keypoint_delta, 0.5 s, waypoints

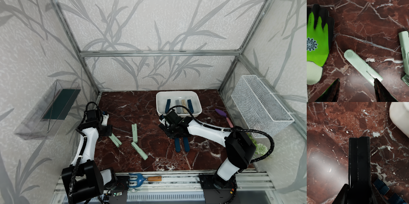R 95 796 405, -27 91 31, 73 -2 69, 30. L -303 758 390, 0 91 41, 100 0 0, 54. Camera 882, -1 77 64, 100 1 0

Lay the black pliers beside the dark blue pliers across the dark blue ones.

R611493467482489421416492444 L500500500504500500495500500
